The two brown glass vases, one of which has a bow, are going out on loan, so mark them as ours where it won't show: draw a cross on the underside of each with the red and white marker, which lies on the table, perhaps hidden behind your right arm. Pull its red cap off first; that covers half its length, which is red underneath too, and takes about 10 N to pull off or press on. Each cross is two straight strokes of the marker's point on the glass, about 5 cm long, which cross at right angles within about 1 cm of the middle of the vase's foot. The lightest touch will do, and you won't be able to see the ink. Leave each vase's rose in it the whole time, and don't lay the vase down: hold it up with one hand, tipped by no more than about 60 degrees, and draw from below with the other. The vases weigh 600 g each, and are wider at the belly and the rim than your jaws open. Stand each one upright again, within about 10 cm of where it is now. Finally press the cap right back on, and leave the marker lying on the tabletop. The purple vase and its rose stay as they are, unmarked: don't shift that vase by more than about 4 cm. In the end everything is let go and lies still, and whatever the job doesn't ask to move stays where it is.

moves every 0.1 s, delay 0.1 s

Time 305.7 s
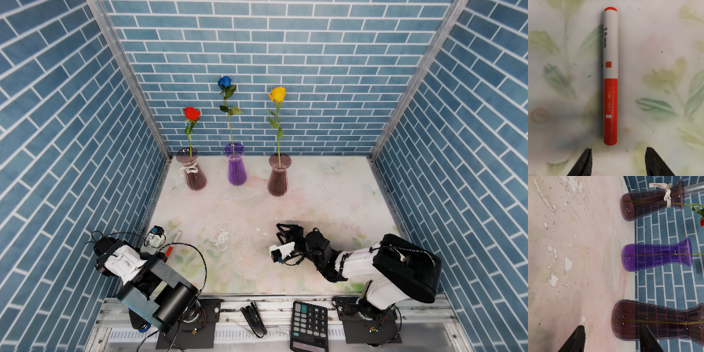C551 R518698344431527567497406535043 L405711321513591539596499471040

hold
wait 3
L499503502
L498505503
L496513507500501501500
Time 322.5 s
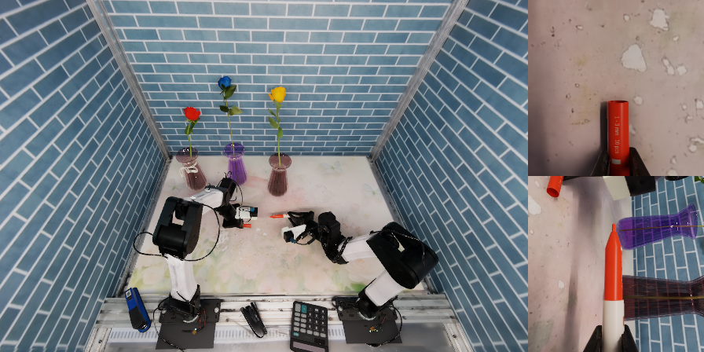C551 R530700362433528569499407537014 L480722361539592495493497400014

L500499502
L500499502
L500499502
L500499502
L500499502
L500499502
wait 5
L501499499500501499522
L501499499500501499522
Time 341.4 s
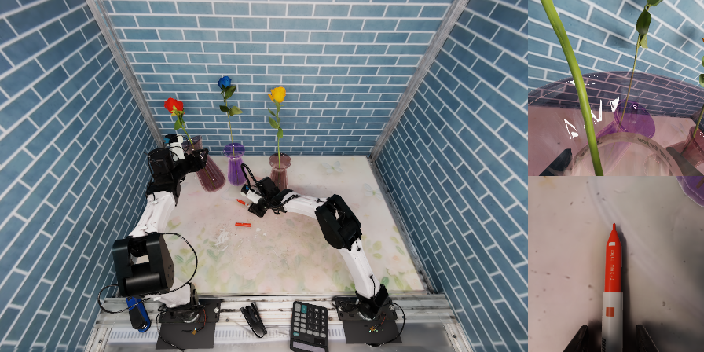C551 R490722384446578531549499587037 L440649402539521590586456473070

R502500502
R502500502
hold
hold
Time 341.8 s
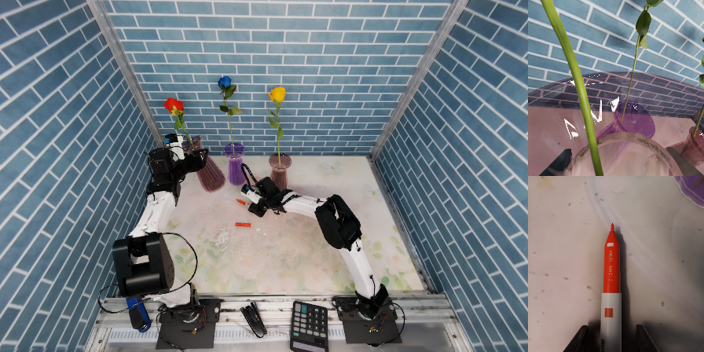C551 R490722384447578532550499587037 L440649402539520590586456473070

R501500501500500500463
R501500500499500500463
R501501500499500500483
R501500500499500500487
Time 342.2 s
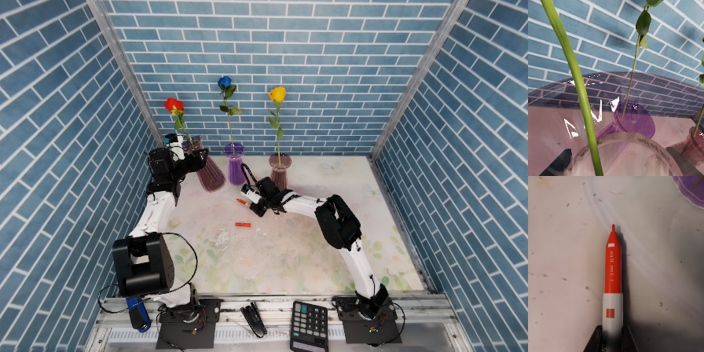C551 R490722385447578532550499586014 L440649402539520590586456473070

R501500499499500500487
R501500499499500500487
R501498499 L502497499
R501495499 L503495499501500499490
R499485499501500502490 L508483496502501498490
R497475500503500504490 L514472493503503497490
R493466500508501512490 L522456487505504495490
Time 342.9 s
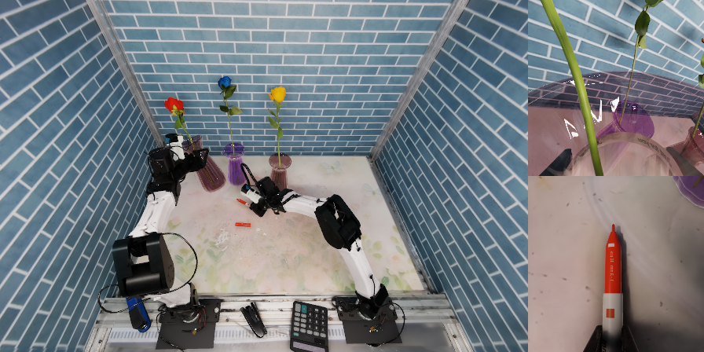C551 R490722385447579532550499586014 L441648403539520590585455473070

R489456500514502520490 L527443481507505494490
R489444494520503529490 L529437475508505493490
R487433491525502537490 L528437473508505493490
R490419483528501542490 L523448475506505493490
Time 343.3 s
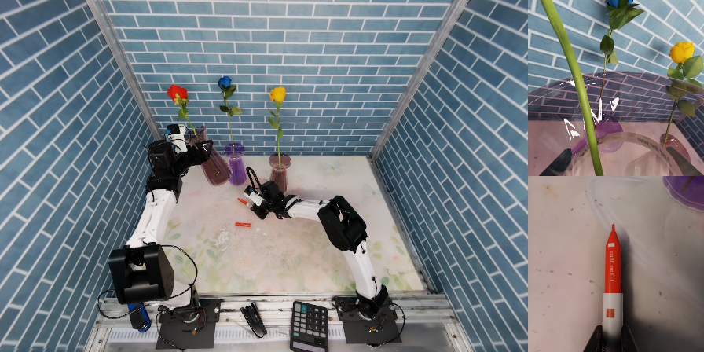C551 R492720382441570539554499584014 L449633399545512589582454465070

R493408477531499546490 L518461478503504494490
R502397467532497548490 L511480486500502495490
R510390460532496548490 L506492491498501496490
R517390456530496545490 L502500496497500497490
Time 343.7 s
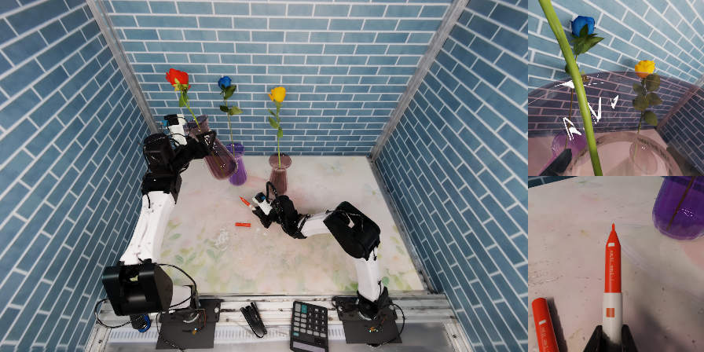C551 R495711373424540551556501583014 L455619393549504587578454458070

R520391455529495542490 L500501498498499498490
R512403465525495535490 L500499498
R505417474520496528490 L500497498
R494433487515497520490 L500497498
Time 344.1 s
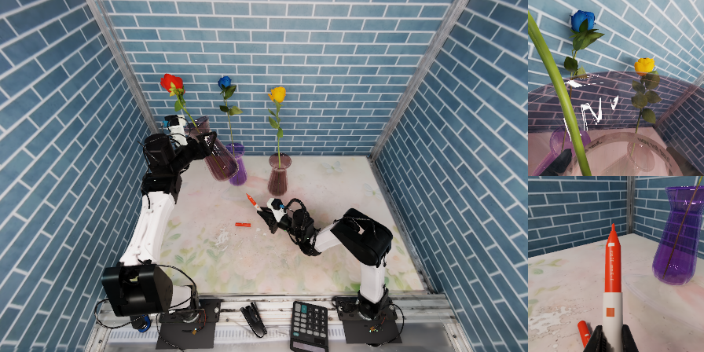C551 R500694363416509554554502584014 L455620392550506587577452459070

R488447494511497514490 L500497498
R487456499508498510490 L500497498
R486460502507499508490 L500497498
R491472500505499505490 L499498499
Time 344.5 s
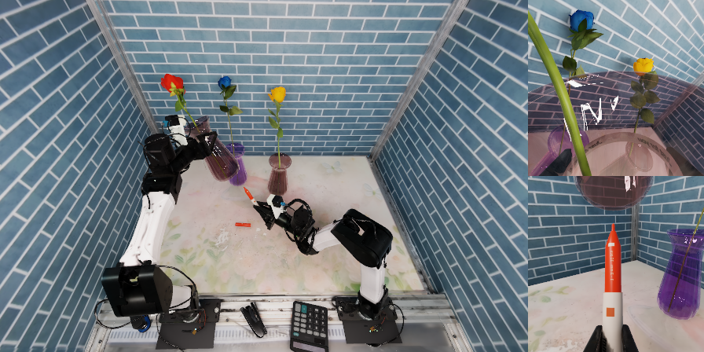C551 R496681363415492552552501585014 L456620392550505586577451458070

R495482497503499503490
R498486496502499503490 L499502501
R499487496502500503490 L499502502
R499486495503500503490 L499502501
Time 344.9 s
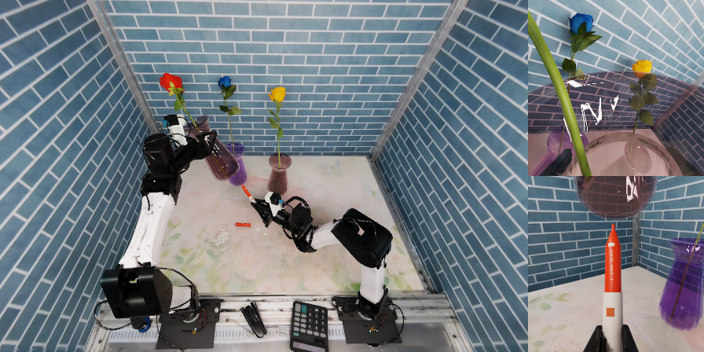C551 R494679364415490551552500586014 L456619392549505587577451459070

R499485495503500503490 L500502501
R500486496503500503490 L500502501
R502486498503500503490 L500502501
R503486500503501503490 L500502501
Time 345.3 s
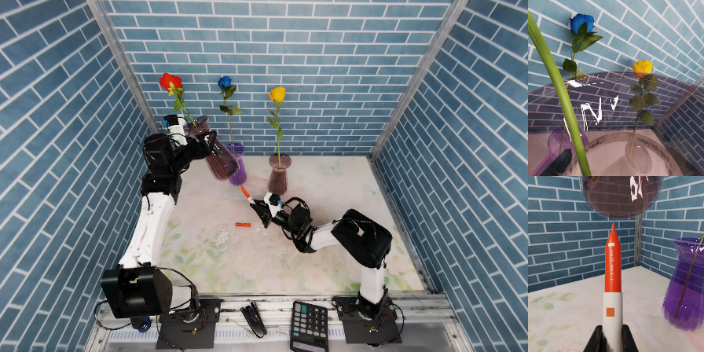C551 R493678363414490550551500586014 L456619392549505587577451459070

R503488500502501503490 L500502501
R502492500 L500502501
R501496500 L500502501
L500502501
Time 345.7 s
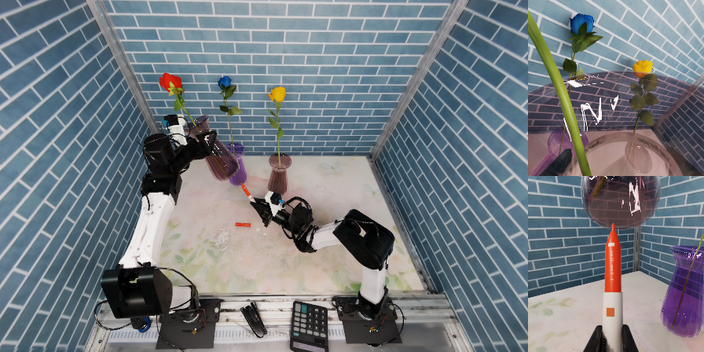C551 R493675363415487551551500586014 L456619392549505587577451459070

L500502501
L500502501
L500502501
L500502501
R497502502 L500502501
R494503504
R486506510
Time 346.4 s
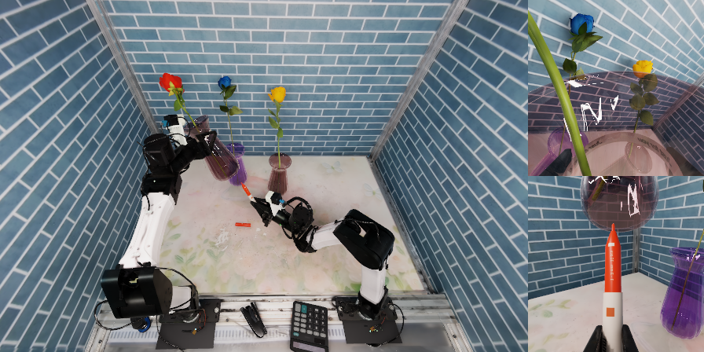C551 R493675363415486551551500586014 L456619392549505587577451459070

R479511515
R473521519 L500502501
R472530520497500496490
R472532520497500495490
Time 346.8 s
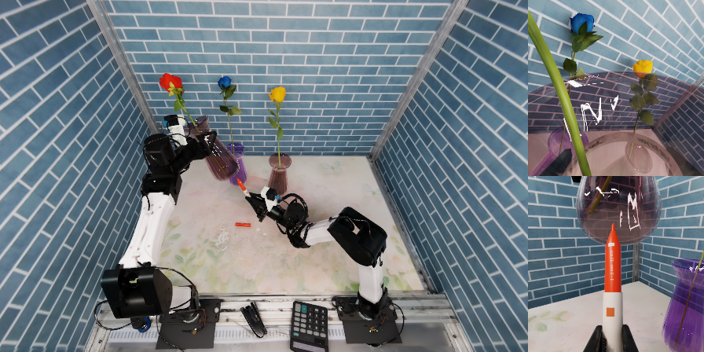C551 R488672367416482550551499586014 L456619392549505587577451459070

R472531521497500495490
R475529518496500495490
R479528516496500494490
R486521510496500494490
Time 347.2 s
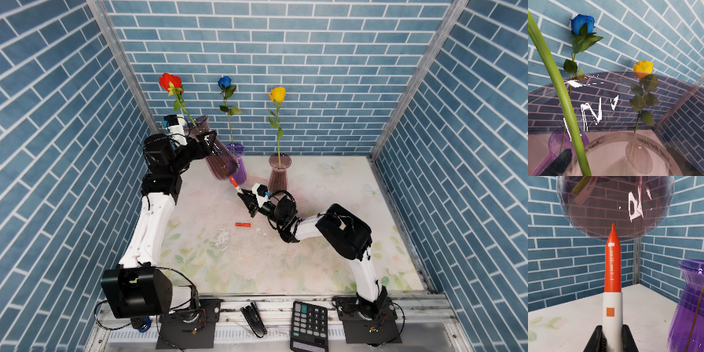C551 R480675373416481550551499586014 L455619392549504587577452459070

R491514506496500494490 L500502500
R495508503497500495490 L500503500
R496502502497500496490 L500503500
R498497501498500496490 L500503500
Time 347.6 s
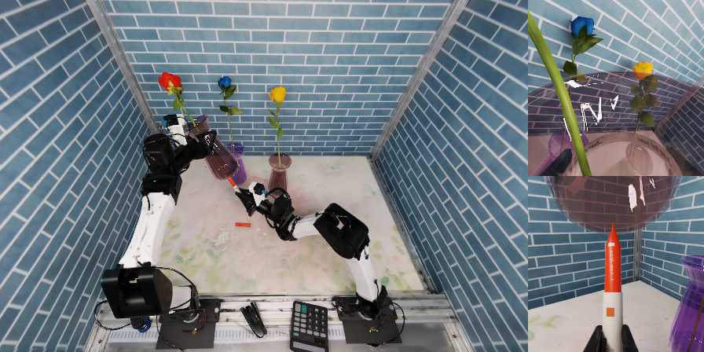C551 R478676374415484550551500586014 L455619392549504587578452459070

R499490500499500497490 L500503500
R502487499 L500503500
R504489497 L500503500
R507488496 L501503500
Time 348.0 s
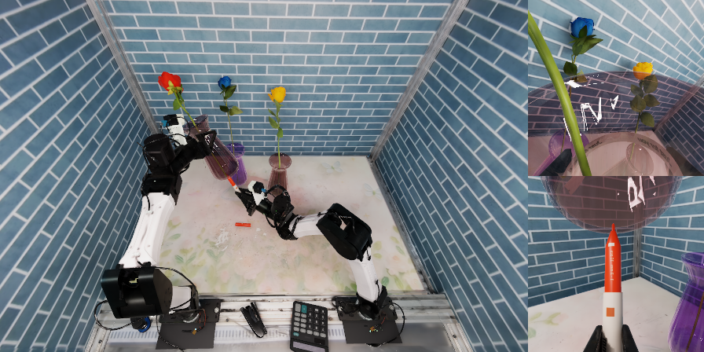C551 R478675374415487551551501586014 L455618392549504587578453459070

R510486494 L501504500
R511485493 L501503500
R512484493 L501503500
R513484494 L500503500
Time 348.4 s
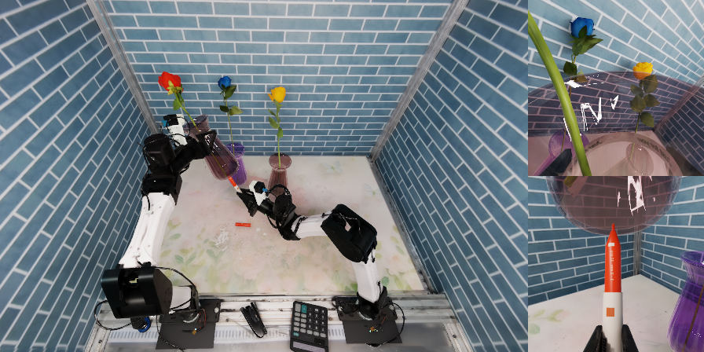C551 R480674372415489551551501586014 L455618392549504587578452459070

R514483494 L500503500
R514483494503500501490 L500503500
R513483493503500502490 L500502500
R513483494503500502490 L500502500
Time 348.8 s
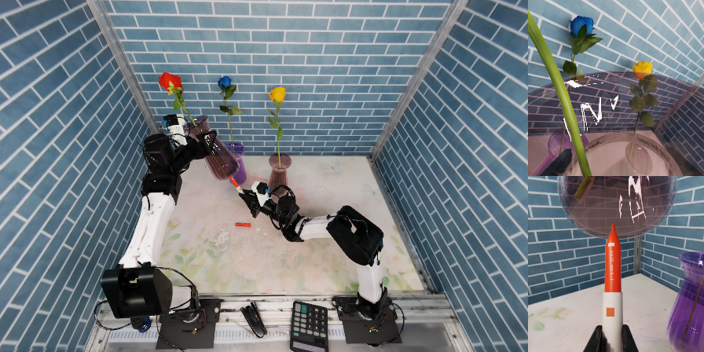C551 R483672370415490551551501586014 L455619392549504587577452459070

R514484495503500502490 L500502500
R514490495503499502490
R514497496503499502490
R513504499503500502490
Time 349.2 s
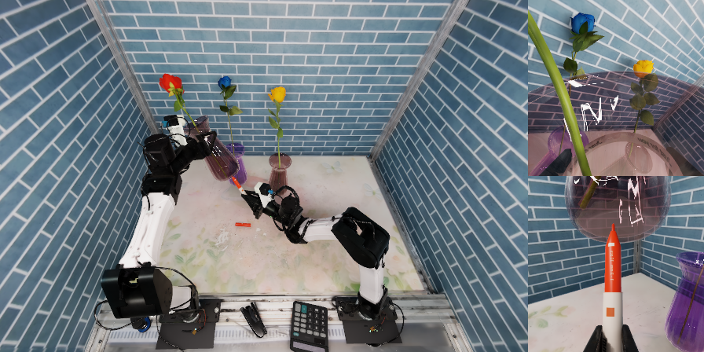C551 R485671368415490551551501586014 L455619392549505587577451459070

R511511501503500502490 L499498501
R507514511 L500496501
R503519520 L500496501
R500521527 L500496501
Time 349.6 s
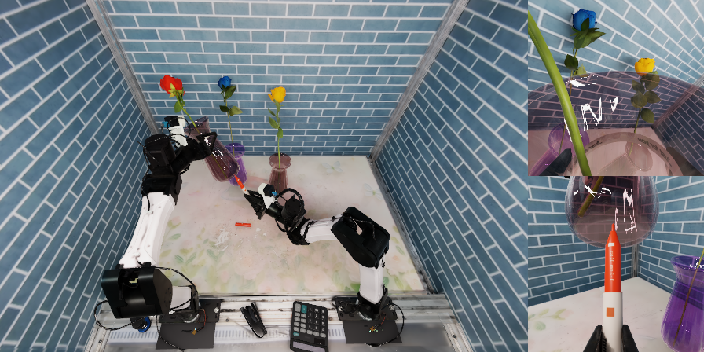C551 R488671369416486552552500585014 L455620392549506587577450460070

R496521530 L500496501
R495513520 L500496501
R495508512499497498490 L499496501
R495503505498497498490 L500497500
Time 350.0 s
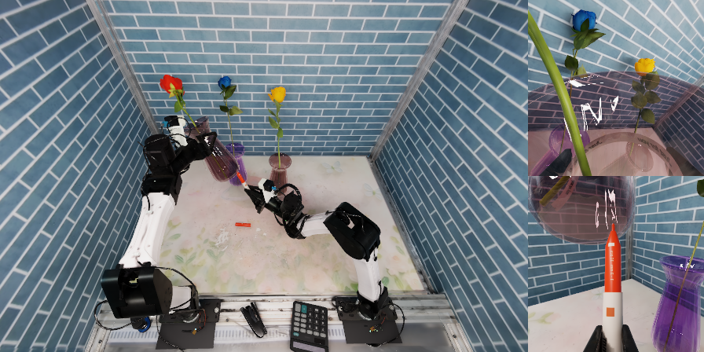C551 R487673376416485552553500585014 L455620392549506587577451460070

R495499503498498498490 L500497500
R494496501499498498490
R495492500
R495491498
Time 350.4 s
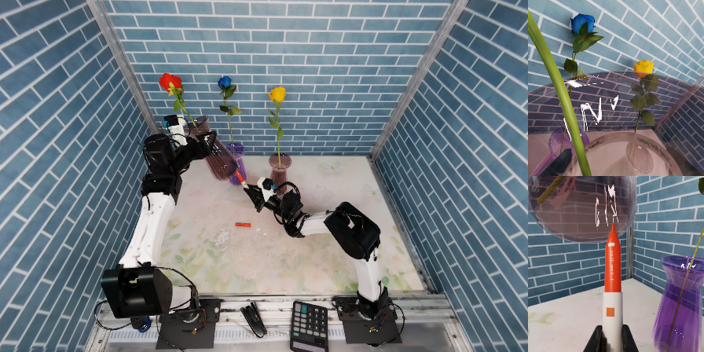C551 R486673377416486552553500585014 L455619392549505587577452459070

R494490495
R492490491
R490490487
R490490486
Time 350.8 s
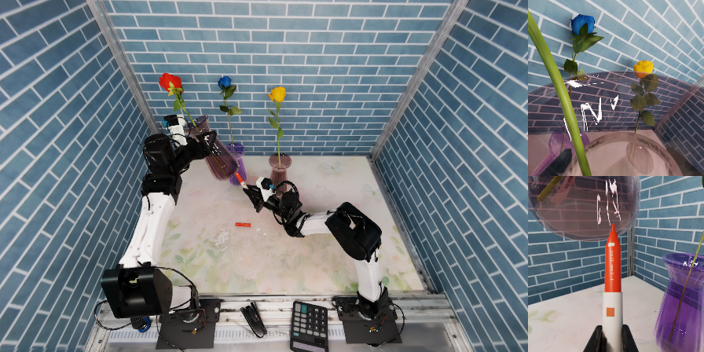C551 R485673376415488552552501585014 L455619392549505587578452459070

R491490485
R493489485
R493489484
R494489483503499500490
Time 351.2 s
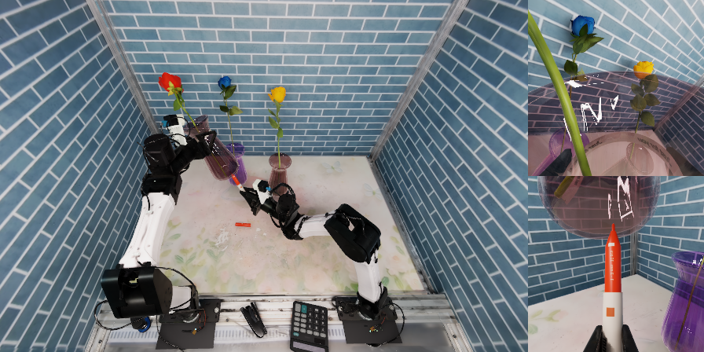C551 R483673373416489553553502585014 L455619392549504587578452459070

R493489483503499501490
R494490482503498501490
R494490483504498501490
R496495484504498501490
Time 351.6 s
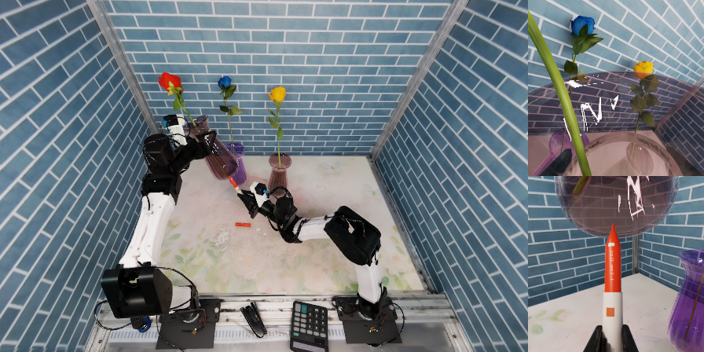C551 R481673370416490553553502585014 L455619392549504587578452459070

R497500486504499501490
R499500489504499501490
R500503492504499501490
R501506494504500500490
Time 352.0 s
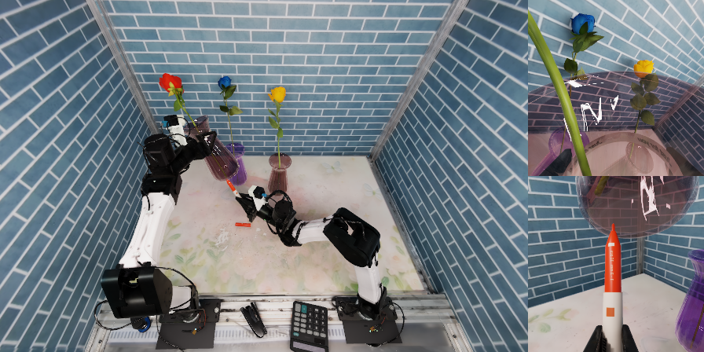C551 R479674367415489552552502586014 L455619392549505587577452459070

R501508494504500500490
R500512494503500500490
R500514494
R499516495
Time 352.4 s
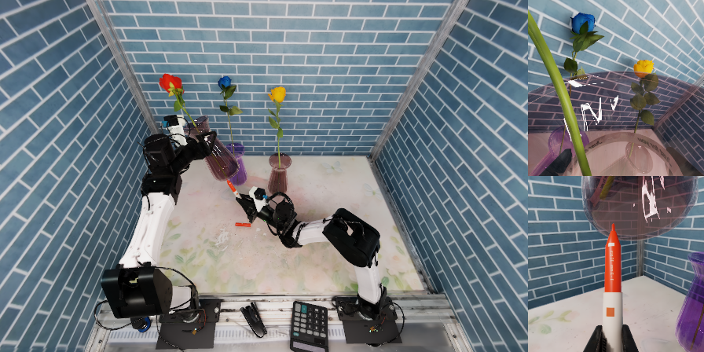C551 R480673366415487552552502585014 L455619392549505587577451459070

R499518496
R499518497
R500518497501499497490
R499518498501499497490
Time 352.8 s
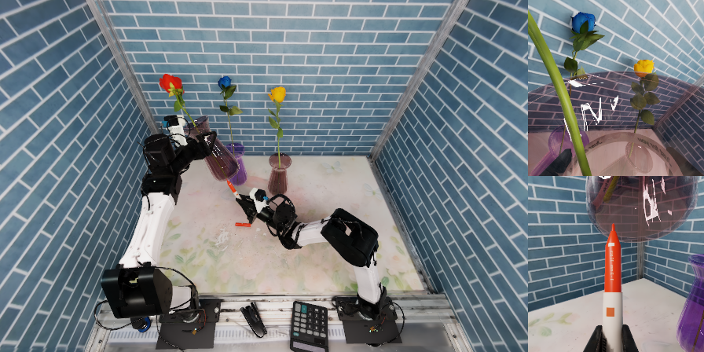C551 R480673365416485551552502586014 L455620392549505587577451459070

R499518498501499497490
R499518498501499496490
R499518498500499496490
R499518498500499496490
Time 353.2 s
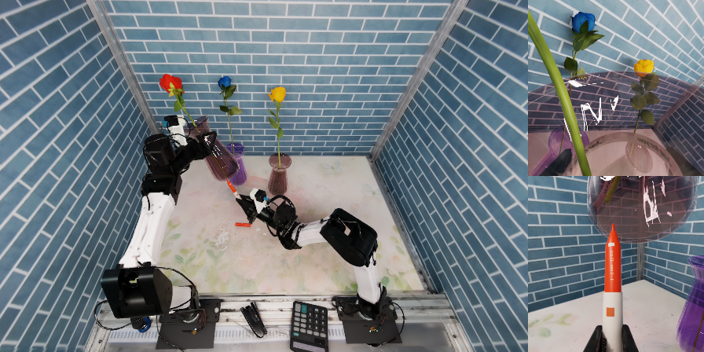C551 R480673365416484551552501585014 L455620392549505587577451459070

R499516499499499496490
R499511499
R499504499
hold
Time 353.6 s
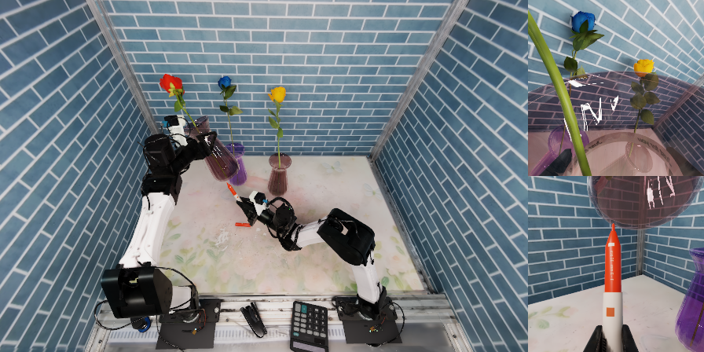C551 R480677365415486551552499585014 L456620392549505587577451459070

hold
hold
R500502500
R501502500
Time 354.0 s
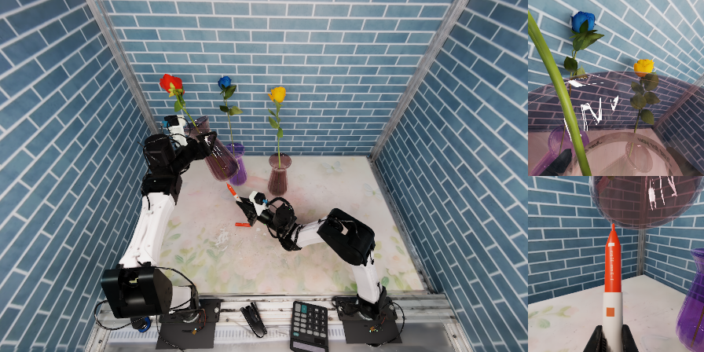C551 R480677364415486551552499586014 L456620392549505587577451459070

R505504498 L499499501
R508505496
R516502492 L498501503
R522494490 L496502505501498501490
R531480485502501504490 L491507511502497502490
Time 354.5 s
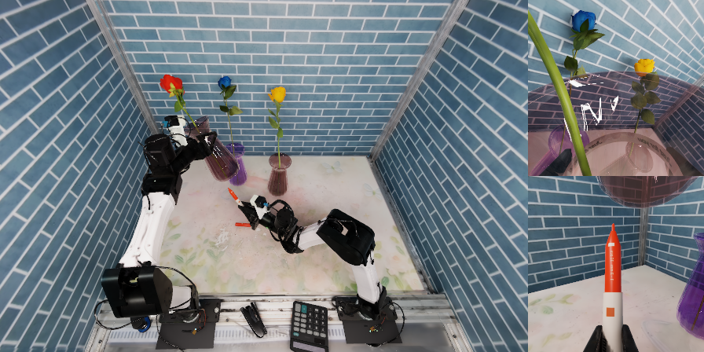C551 R482684362414493551551500586014 L456620392549506587577451460070

R536463482505501507490 L487511517503495504490
R529457488506501509490 L489509515504496503490
R530457489506501509490 L484514518504494505490
R532463487505501507490 L479517520505493506490
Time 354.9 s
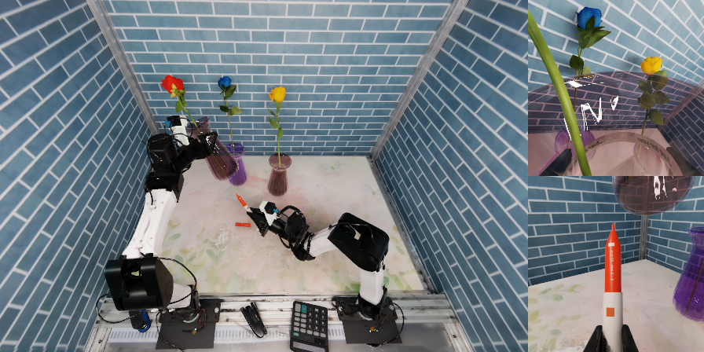C551 R490682356414493550550500586014 L455623396548507588579453460070

R534468485503501505490 L477519520505492506490
R535466483504501506490 L473527523504491507490
R536469482503501505490 L471533524504490508490
R534477483502501504490 L473530522504491508490
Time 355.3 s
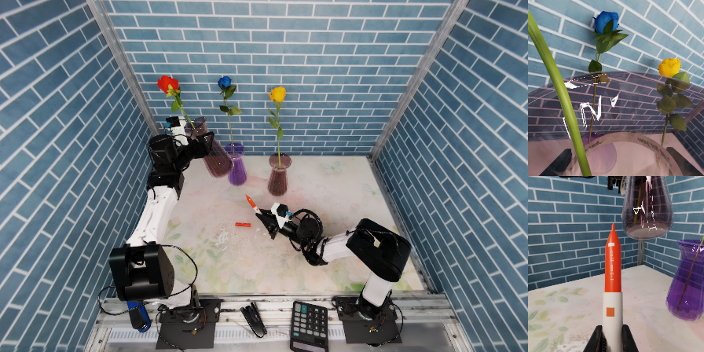C551 R500675350414490550550499586014 L449629403542506590584459464070

R530481485501501504490 L472530522505490508490
R527486487501501503490 L471528521506489509490
R524491489 L473523517507490509490
R520491492 L472524517507490510490
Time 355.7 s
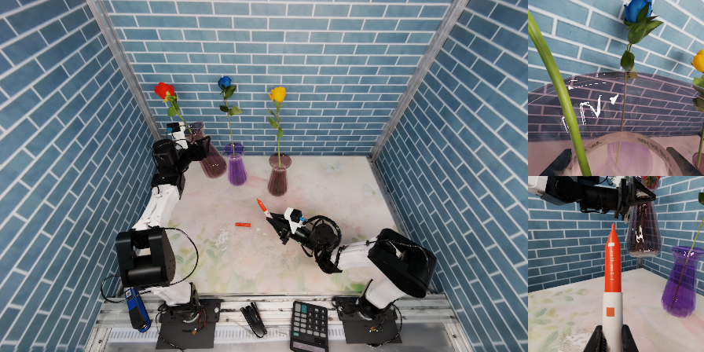C551 R509672343414488550550498586014 L442639410534508594589465471070

R515492494 L471526517507489511490
R512494496 L473523515507490510490
R510496498 L473527515507489511490
R508495501 L472528514507488512490
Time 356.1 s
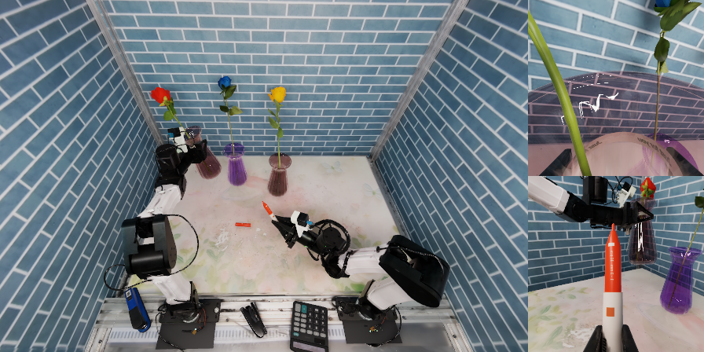C551 R513671340414487550550498586014 L435649416526509596594474478070

R506495502 L474524512507488512490
R505495503 L473526510507488512490
R505494502 L471526509507487513490
R505494502 L474521506507488512490
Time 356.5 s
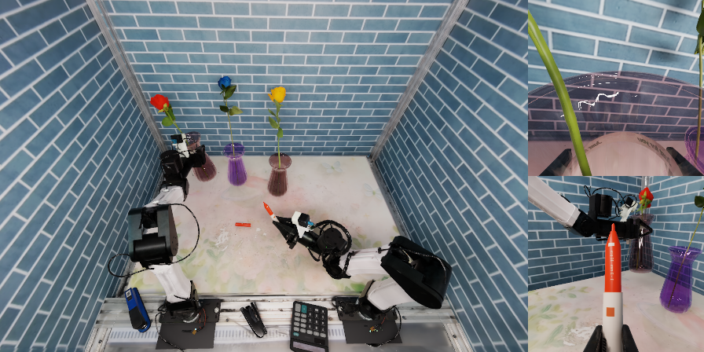C551 R514671340414488550550498586014 L429660421516510598598483486070

R505494503 L473524505507488512490
R504495503 L475525503506489512490
R502498502 L479516501507491510490
L482515498506492509490
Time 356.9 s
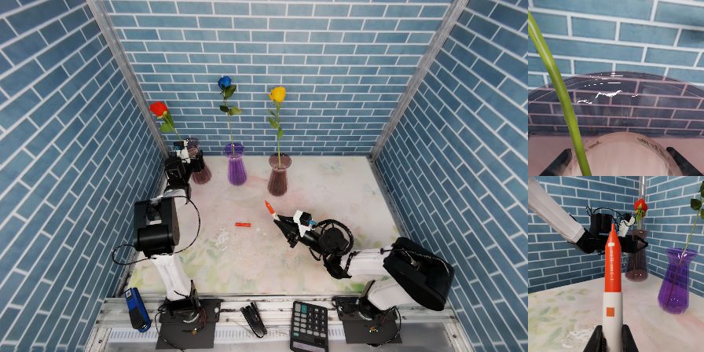C551 R515670341415487551551499586014 L424671425506510599600492495070

L485512496506493508490
L487507495507495507490
L489507495506496506490
L491507494505496504490
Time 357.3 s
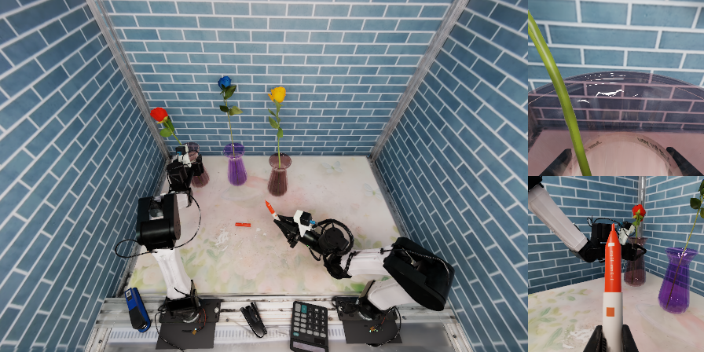C551 R515670341415487551551500586014 L421678425502510600600497499070

L492506494505497504490
L493505494505497503490
L494504494505498503490
L494504493504498503490
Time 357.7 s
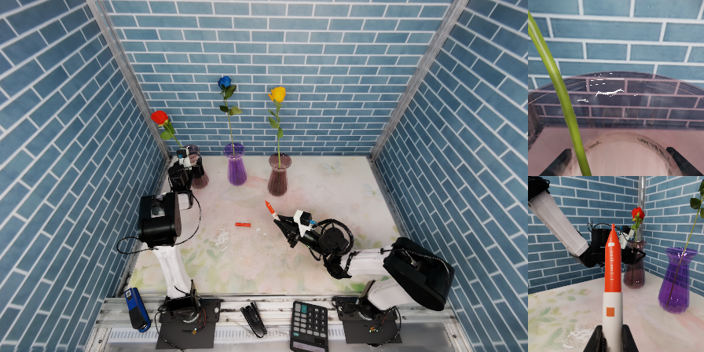C551 R515670341415487551551500586014 L420682425500509600600498500070

L495503493504498503490
L495502493504498503490
L494502493504498503490
L494503493503498503490
